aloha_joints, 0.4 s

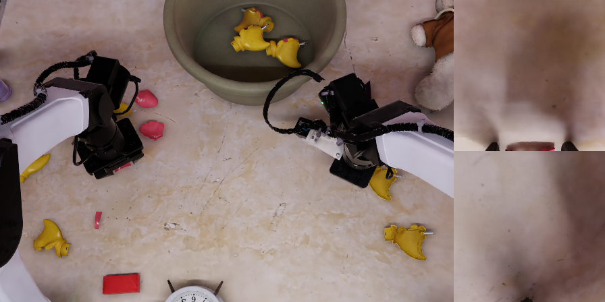R joints 25 104 60 -37 13 -38, 322 -196 25, 22 -14 -96, 85 -46 26, 1. L joints -12 109 66 -47 0 -43, 319 236 13, -1 -1 -100, 51 -86 0, 44. Camera -7 -1 850, 39 4 -92, 2 -100 -4
[-0.209, 1.899, 1.157, -0.820, -0.005, -0.743, 0.47, 0.433, 1.808, 1.041, -0.646, 0.223, -0.661, 0.01]

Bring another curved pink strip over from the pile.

[-0.209, 1.899, 1.157, -0.819, -0.005, -0.737, 0.41, 0.433, 1.808, 1.041, -0.646, 0.223, -0.661, 0.27]
